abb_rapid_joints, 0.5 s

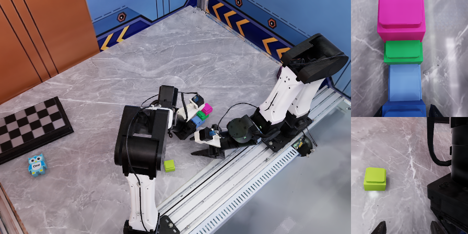R joints 78 93 13 50 27 -2, 143 3 53, 61 67 -43, 79 -56 26, 46. L joints -47 109 57 -9 24 36, 228 -47 22, 0 -61 -80, -100 0 1, 44. Camera -190 347 892, 45 -36 -82, -63 -78 0
T_ROB_R: MoveAbsJ [78.3,92.6,13.3,50.3,27.0,-1.9], vmax, fine, tool0;
T_ROB_R: g_MoveTo 45.7;
T_ROB_L: MoveAbsJ [-47.3,108.8,57.0,-9.1,24.5,36.2], vmax, fine, tool0;
T_ROB_L: g_MoveTo 44.2;

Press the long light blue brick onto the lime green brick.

T_ROB_R: MoveAbsJ [75.7,110.5,16.0,69.9,12.4,5.9], vmax, fine, tool0;
T_ROB_R: g_MoveTo 46.4;
T_ROB_L: MoveAbsJ [-47.0,107.7,55.5,-7.1,25.0,35.1], vmax, fine, tool0;
T_ROB_L: g_MoveTo 45.0;
